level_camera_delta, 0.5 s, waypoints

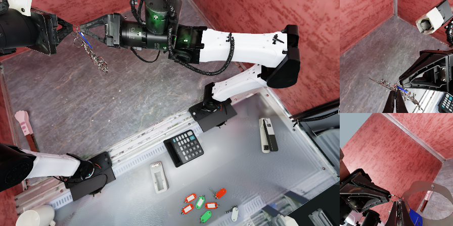R -203 292 301, -99 -13 5, -7 80 59, 2. L -234 269 282, 27 66 70, 93 1 -37, 2. Camera 714, -2 95 30, 100 2 0

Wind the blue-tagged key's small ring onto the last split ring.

R499500503500502500498 L500500500500501500498
